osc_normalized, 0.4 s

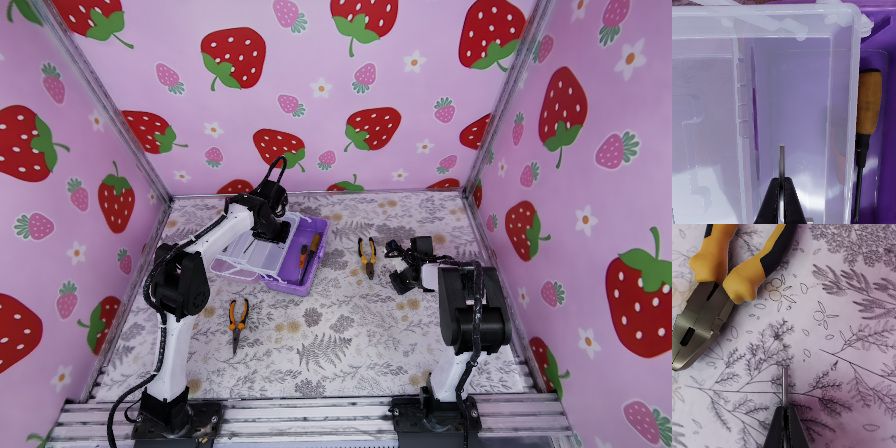R 367 -268 14, 44 24 -86, 48 -88 0, 3. L 479 96 89, 30 -9 -95, -28 -96 1, 3. Camera -121 -100 900, 63 2 -78, -2 -100 -3

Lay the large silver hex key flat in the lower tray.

[0.000, 0.000, 0.000, 0.000, 0.000, 0.000, 1.00, -0.002, 0.002, -0.001, -0.004, 0.003, -0.002, 1.00]
